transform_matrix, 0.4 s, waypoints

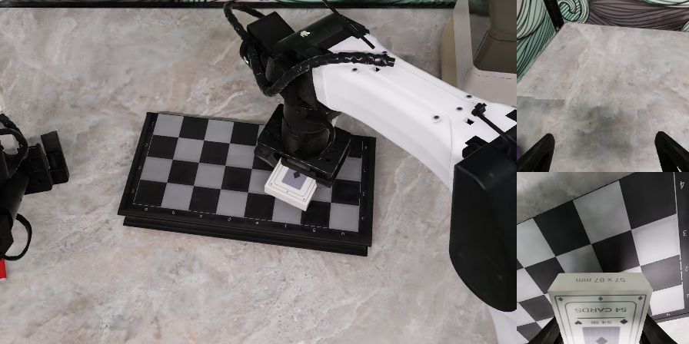R 351 -58 83, 4 1 -100, -45 -89 -2, 62. L 387 337 85, 84 20 -50, 22 -98 -2, 92. Camera -24 -11 731, 50 1 -87, 1 -100 -1
right matrix: 0.892 -0.451 0.039 0.351 -0.452 -0.892 0.008 -0.058 0.031 -0.025 -0.999 0.083; gripper: 0.062
left matrix: 0.494 0.217 0.842 0.387 0.092 -0.976 0.197 0.337 0.865 -0.020 -0.502 0.085; gripper: 0.092

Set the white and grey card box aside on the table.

right matrix: 0.873 -0.373 0.315 0.336 -0.411 -0.910 0.061 -0.126 0.264 -0.183 -0.947 0.137; gripper: 0.051
left matrix: 0.494 0.217 0.842 0.387 0.093 -0.976 0.197 0.337 0.865 -0.019 -0.502 0.085
